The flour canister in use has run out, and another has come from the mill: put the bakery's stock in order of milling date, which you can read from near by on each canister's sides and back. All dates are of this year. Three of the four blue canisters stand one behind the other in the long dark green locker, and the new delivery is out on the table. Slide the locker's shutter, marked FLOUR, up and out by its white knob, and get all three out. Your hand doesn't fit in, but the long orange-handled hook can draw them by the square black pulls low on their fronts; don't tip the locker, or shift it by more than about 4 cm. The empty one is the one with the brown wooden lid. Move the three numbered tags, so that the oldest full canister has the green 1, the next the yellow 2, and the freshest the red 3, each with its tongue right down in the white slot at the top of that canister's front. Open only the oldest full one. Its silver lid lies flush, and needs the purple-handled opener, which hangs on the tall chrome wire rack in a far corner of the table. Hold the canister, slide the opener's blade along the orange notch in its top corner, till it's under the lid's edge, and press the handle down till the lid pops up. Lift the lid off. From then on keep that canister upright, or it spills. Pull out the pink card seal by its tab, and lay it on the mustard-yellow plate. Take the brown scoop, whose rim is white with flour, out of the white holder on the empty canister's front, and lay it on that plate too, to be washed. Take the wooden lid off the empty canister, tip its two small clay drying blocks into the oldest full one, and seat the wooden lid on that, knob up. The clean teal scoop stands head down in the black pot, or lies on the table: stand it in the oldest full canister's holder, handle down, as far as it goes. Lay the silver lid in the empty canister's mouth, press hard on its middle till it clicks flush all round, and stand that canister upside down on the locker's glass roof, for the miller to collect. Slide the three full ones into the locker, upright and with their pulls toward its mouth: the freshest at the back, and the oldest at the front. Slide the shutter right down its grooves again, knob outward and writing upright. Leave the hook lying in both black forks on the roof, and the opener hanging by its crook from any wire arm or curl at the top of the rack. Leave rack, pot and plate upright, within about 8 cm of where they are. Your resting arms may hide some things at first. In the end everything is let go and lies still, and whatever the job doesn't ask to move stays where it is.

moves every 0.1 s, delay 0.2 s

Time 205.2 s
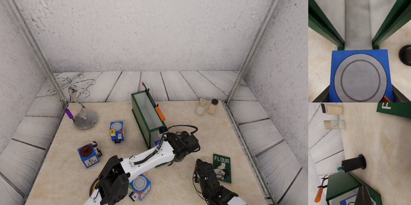C546 R558697340509544590495590457000 L518693353478583552593502537070

L496494505504500503490
L496494505504500503490
L496494505504499503490
L496494504503499502490
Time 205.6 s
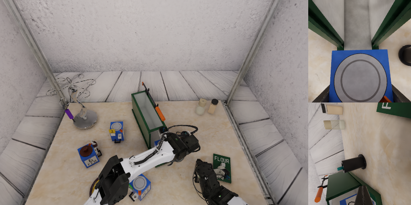C546 R558697340509544590495590457000 L518693354478582552593502536070

L497494503503499501490
L499493502
L499494501
L500495500
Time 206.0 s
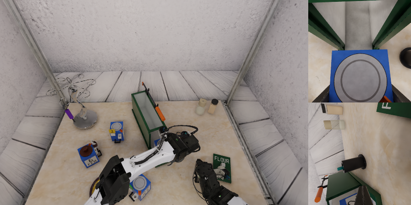C546 R558697340509544590495590457000 L517693355476581554593503537070

L500496500
L500496499
L501497499
L500497499
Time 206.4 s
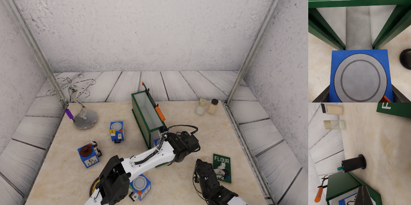C546 R558697340509544590495590457000 L517692355475580554593504537070

L501497500
L501498500
L501498500
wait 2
L499500502
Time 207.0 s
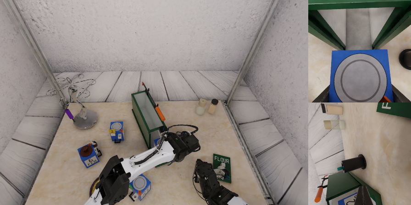C546 R558697340509544590495590457000 L517692355475580554593503537070

L499501504500499498490
L497502507
L496503510500499497490
L495504512
L494504512499500500490
L495501511
L497501510
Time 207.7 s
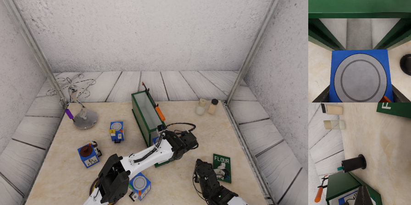C546 R558697340509544590495590457000 L515693359475580554592502540070

L499501510499503500490
L501502511499503499490
L501503510
L500503508
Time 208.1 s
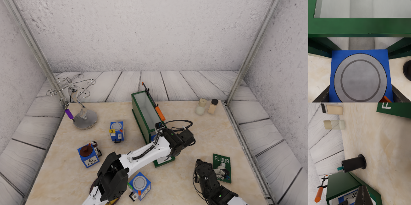C546 R558697340509544590495590457000 L512693362474580554592503540070

L501504505
L501504503
L501505501
L501505500
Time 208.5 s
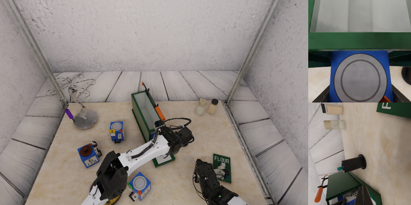C546 R558697340509544590495590457000 L512692364475580555592502540070

L501504500
L501504500
L501505499
L501505498
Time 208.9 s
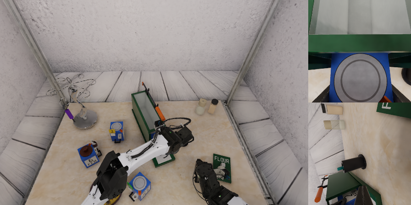C546 R558697340509544590495590457000 L512692364475579555592502539070

L501503497
L502500498
L502500498
L502500498
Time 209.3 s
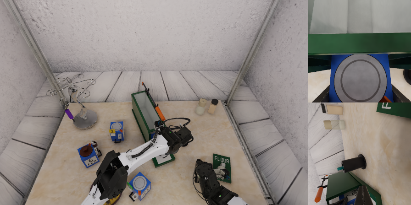C546 R558697340509544590495590457000 L512694364475580555592502538070

L502500498
L502500498
L502500498
L501500499
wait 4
L501500499500500500525
L501500499500500500525
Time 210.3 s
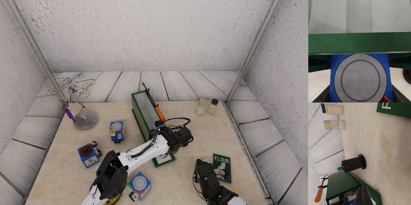C546 R558697340509544590495590457000 L512693364476580555593502538070

R491500501500498501500 L501499498501500500522
R483500502501495501500 L500499497
R461497505503489502500 L498494491499499503500
R444493509505484504500 L496490486498498504500
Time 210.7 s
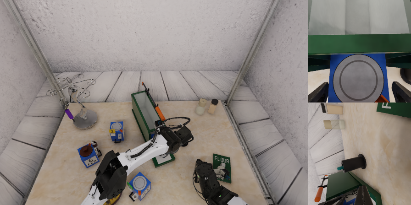C546 R557698340508544589496590456000 L513692364478580555593500538094

R423488511506478506500 L497480478498498505500
R411482514508474508500 L497474471498498506500
R408484517508472508500 L491468463497498507500
R411487519507472507500 L482466459497497508500
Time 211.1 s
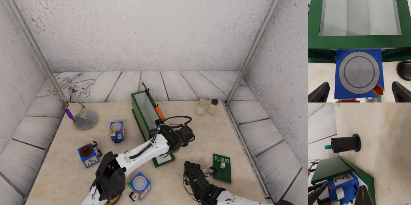C546 R538702340489546588507589454000 L514686360478581555593500538094

R435493527506480505500 L463473471500498503500
R455496534505488504500 L449478485505499497500
R473498534504494503500 L434485501507504496500
R483501532503497502500 L434487520508508494500
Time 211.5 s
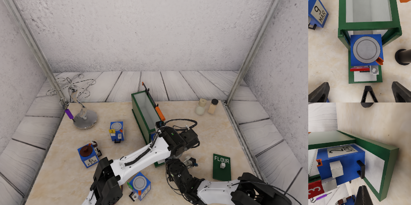C546 R517703345470544584514590458000 L507677348476582553593504537094

R486501528502497501500 L434499537506515499500
R487501527 L436509544504520504500
R487499526501498500500 L444516553504525505500
R487499526 L452516559505529505500
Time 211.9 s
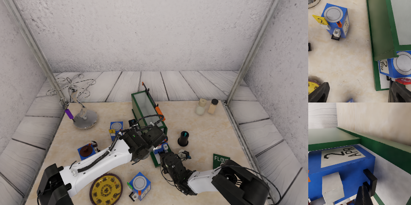C546 R513705355470544584514590458000 L479673352483580558595498531094

R487498526 L465515559506529503500
R489500527 L476515556506529503500
R490500526500498499500 L481517537502517502500
R489500526 L480522520497504502500
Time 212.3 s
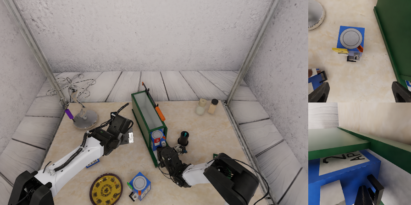C546 R509705362469543585514590459000 L458678367492578562599500513094

R489501525 L488522509495499502500
R490501524 L495523504494499502500
R492502521 L499521503495500502500
R493502518 L499520503495500502500
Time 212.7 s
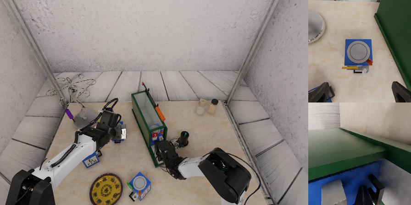C546 R506705370469543585514590459000 L453679371494577563600500509094

R494502515 L499519503495500502500
R495502513 L499519503496500502500
R497502510 L499516503496499502500
R498501507500499499500 L499508502
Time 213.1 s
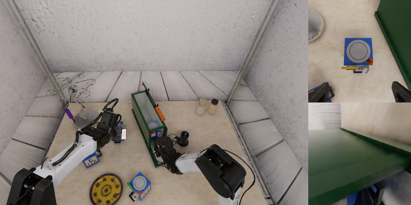C546 R504705374469544585514590459000 L453682371494579561600501509094

R498502505 L499502502
R498502504 L499498501
R499502504 L499497501
R499502504500500500500 L500497501
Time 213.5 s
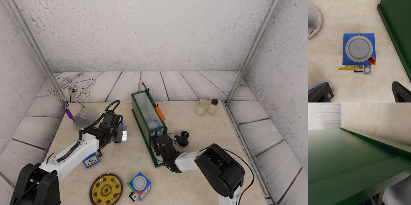C546 R504705375469544585515590459000 L453684371493580559600502509094

R499501504 L500498501
R499501503 L500498501
R500500501 L500498501
L500498501
